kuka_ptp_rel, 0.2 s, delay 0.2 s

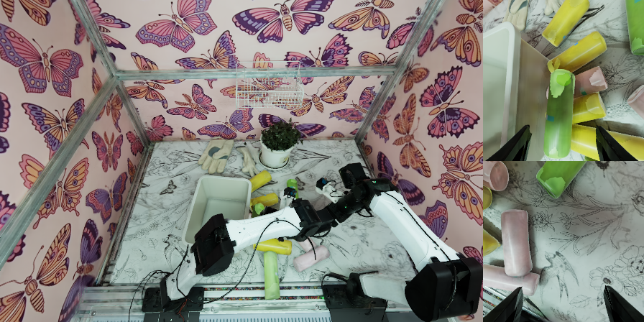R joints 7 73 60 -65 -6 -28, 240 -254 141, 19 15 -97, 59 -81 -1, 79. L joints -72 124 113 -87 -39 -60, 224 -32 145, 56 31 -77, -11 -89 -44, 66. Camera -118 72 883, 63 0 -77, -1 -100 -1

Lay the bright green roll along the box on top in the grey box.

R: GRIP(78.1)
L: PTP_REL {A1 -0.06, A2 0.02, A3 -0.01, A4 -0.07, A5 -0.06, A6 -0.06}
L: GRIP(65.7)
